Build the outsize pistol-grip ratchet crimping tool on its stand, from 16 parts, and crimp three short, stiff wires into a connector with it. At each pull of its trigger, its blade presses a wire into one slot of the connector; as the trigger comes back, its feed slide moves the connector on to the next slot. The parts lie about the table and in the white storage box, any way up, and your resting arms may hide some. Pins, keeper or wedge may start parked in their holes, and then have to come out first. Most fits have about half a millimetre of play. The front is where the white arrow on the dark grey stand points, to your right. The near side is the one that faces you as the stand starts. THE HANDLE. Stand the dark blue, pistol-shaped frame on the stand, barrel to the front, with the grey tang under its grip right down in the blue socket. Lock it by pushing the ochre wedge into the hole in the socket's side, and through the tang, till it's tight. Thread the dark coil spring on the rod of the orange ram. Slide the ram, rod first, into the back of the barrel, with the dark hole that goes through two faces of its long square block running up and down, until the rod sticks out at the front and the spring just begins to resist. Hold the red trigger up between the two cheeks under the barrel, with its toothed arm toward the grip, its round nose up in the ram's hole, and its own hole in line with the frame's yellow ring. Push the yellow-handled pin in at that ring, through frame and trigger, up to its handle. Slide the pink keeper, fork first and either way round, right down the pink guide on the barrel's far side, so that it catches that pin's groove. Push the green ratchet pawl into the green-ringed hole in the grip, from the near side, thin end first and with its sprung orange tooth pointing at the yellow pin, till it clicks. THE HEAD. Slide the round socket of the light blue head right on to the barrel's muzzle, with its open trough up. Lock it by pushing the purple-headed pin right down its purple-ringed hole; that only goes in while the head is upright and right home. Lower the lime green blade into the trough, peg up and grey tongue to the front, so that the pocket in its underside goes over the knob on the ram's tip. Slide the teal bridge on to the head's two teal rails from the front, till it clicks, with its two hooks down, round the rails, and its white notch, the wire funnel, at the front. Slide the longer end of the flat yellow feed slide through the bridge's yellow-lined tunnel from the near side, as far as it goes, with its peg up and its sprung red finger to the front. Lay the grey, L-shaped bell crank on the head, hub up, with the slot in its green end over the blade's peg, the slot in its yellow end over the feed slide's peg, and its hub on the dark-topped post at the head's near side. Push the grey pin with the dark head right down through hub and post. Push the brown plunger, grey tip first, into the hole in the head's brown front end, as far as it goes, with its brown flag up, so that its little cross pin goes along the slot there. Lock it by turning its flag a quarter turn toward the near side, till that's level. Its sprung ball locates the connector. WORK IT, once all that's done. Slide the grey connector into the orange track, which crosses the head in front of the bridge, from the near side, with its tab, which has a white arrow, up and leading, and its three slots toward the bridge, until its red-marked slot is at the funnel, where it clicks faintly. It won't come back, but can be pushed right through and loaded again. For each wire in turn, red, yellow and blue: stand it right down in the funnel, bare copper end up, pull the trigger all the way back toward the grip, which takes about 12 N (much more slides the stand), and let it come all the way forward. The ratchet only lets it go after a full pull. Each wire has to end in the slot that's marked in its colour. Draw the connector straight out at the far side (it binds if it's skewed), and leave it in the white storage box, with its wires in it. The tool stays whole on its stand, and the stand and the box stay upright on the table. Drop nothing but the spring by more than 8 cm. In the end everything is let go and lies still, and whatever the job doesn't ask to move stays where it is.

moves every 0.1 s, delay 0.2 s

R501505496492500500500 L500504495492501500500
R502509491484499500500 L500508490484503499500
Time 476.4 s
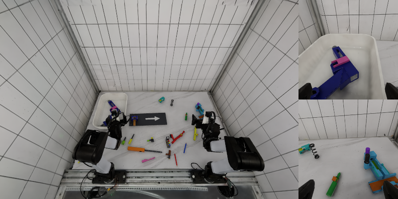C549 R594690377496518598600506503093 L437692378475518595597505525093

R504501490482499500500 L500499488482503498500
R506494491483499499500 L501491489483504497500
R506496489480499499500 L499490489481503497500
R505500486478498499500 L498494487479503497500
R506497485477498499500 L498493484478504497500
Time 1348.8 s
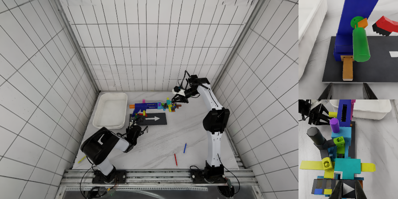C549 R543669393421561498492492599016 L471712367494548587600500507035

R500499498
R500499498
hold
hold
hold
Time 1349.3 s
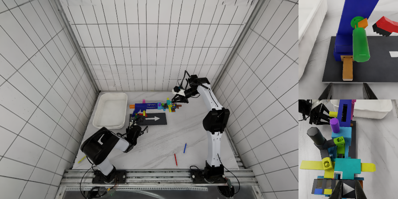C549 R543669392421562498492492599016 L471712367494548587600500507035

R500500499499501500490
R500501498498502500490
hold
hold
hold
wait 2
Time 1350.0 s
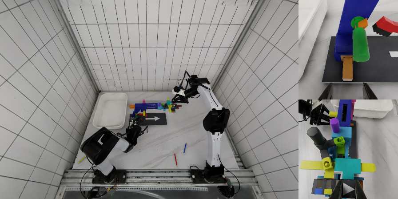C549 R543669392421562498493494600016 L471712367494548587600500507035

hold
hold
hold
hold
hold
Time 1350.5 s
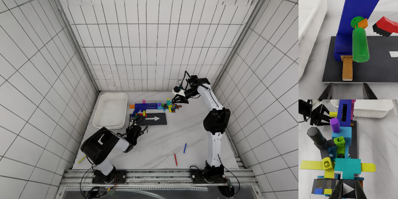C549 R543669391422562498493495600017 L471712367494548587600500507035

R500500501
R500500501501500500517
R500500501501500500517
R500499502501500500514
R498494511506500502500
R498493512507500502500
R498493512507500503500
R498496511506500503500
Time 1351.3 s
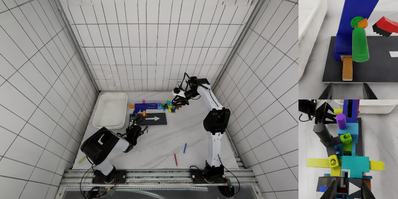C549 R544670389423564495493500600032 L471712367494548587600500507035

R498498509504500502500
R498499507503500502500
R499499505
R499502503
R499503501
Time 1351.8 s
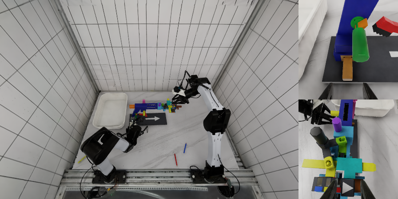C549 R543668391422563498493494600032 L471712367494548587600500507035

R500503501
R500504501
R501504500
R501503500
hold
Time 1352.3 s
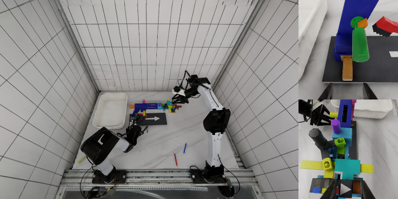C549 R543668392422562498493494600032 L471712367494548587600500507035

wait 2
R500501500
R501500501
R501500502
R501500502
R500500502
R500500503
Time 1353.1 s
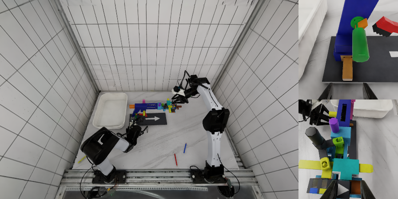C549 R543669392422562498493494600032 L471712367494548587600500507035

R500500502
hold
hold
hold
R503499497 L504505486493499500500
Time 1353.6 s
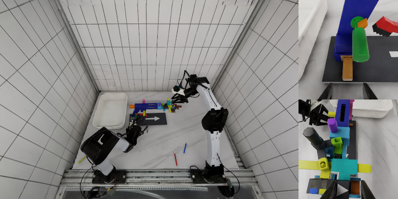C549 R543669393422562497492495600032 L471712367494548587600500507035

R505497495 L507511473486497501500
R506497494 L507511471485496501500
R513484490501505498500 L507508473486495502500
R520470486503508496500 L506508474486494502500
R523458485506510495500 L507505474487494502500
R528452484510512493500 L511502473487494502500
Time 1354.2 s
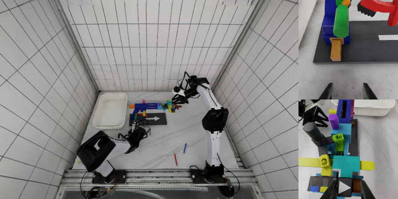C549 R545670391422562496494498600032 L477714358496560580600500505035

R532458480510514492500 L511501471486494502500
R531469481508514491500 L510501472486494503500
R530482484508513492500 L511501470485494503500
R528492485507512493500 L514503467483495503500
R527500484506512493500 L518505464481496503500
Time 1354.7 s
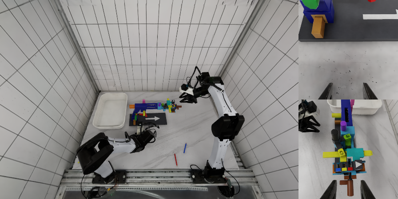C549 R555655383427566514508488599032 L488712348496572569600498507035

R520498491506509494500 L520509463480496504500
R512494498507506495500 L520510463479497505500
R507494503506504496500 L521509464479497504500
R506497502503503497500 L513508470482497504500
R506497500503503497500 L514507471482497505500
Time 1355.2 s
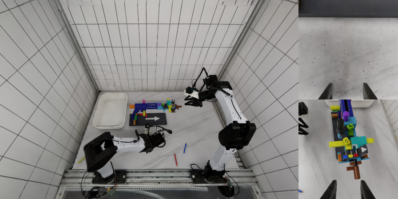C549 R560655379430568520513485598032 L503712337499584554600497507035

R506497499502503497500 L517507469482497505500
R505497499502503497500 L524506467481498505500
R504496499502502498500 L516506472484498505500
R502497499 L515506473483498506500
L516506472482498506500
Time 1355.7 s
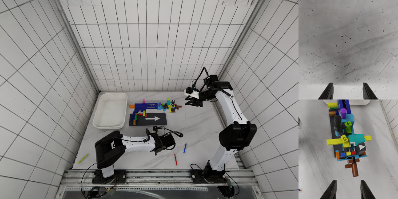C549 R561655379432570523515483597032 L515712329501592540600496507035

L523505470481499506500
L515505473484499506500
L514505473484499507500
L516506474483498508500
L522505473482498507500
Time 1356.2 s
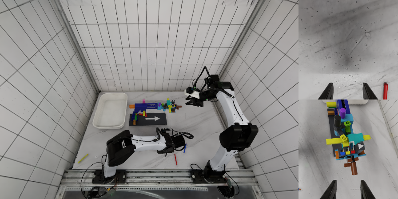C549 R561654379432570523516483597032 L528711321502598522600496507035

L515506476485499507500
L508506480487499507500
L505506485490499507500
L508506488491499506500
L506506489493499506500
